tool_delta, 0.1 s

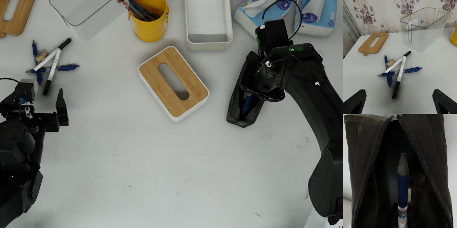R 228 819 262, -7 100 7, 93 9 -36, 10. L -298 761 230, -5 37 93, 99 13 0, 89. Camera 868, 2 97 23, 100 -2 0

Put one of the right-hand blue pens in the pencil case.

R500494508503501497494 L500500500
